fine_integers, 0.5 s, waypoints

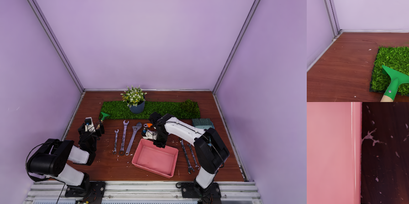R 222 -89 72, -7 12 -99, 95 -30 -11, 3. L 344 335 115, 95 28 -14, 27 -96 -12, 93. Camera -132 -65 886, 65 1 -76, 1 -100 -1
22192,-8893,7249,-24246,-17677,-148,324,34416,33507,11462,-21763,-1832,-18640,9280

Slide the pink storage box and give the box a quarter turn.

22241,-13699,7445,-28009,-11188,-706,0,34416,33507,11463,-21753,-1835,-18653,9280
